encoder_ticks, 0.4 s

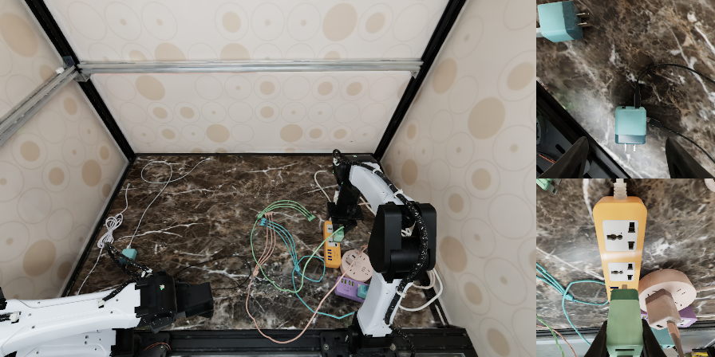R joints 2 110 89 -84 -2 8, 299 -290 109, -26 3 -96, -12 -99 0, 26. L joints -71 70 39 -71 -22 -118, 101 208 79, 29 30 -91, 71 -71 0, 69. Camera -60 -58 798, 64 -1 -77, -1 -100 0
2072,3303,3064,1093,2027,2143,26,1241,2841,2494,1239,1797,706,69

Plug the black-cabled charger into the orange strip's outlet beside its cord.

2064,3300,3035,1131,2035,2137,0,1240,2876,2459,1311,1796,712,62
